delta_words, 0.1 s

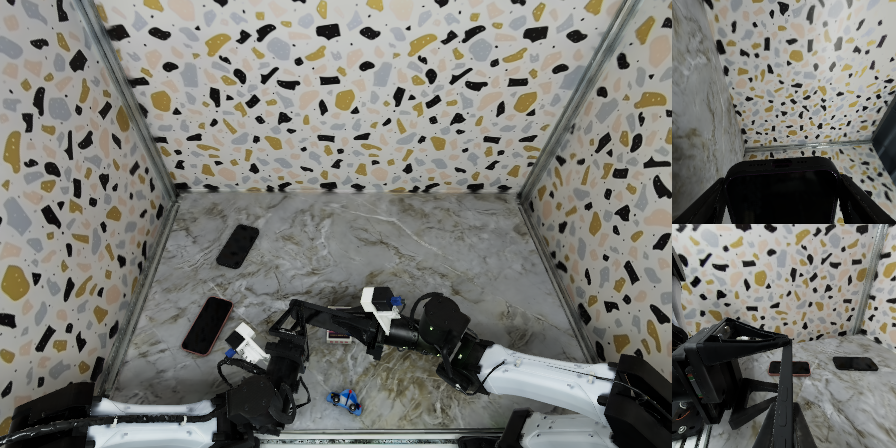R 16 641 323, -97 2 25, 25 1 97, 9. L -63 663 335, 21 -6 98, -1 -100 -6, 74. Camera 889, 1 76 65, 100 -1 0

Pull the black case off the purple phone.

R left 1 up 2 near 4 tipaway 1 ccw 1 close 9 L left 1 up 3 near 10 tipaway 1 close 10
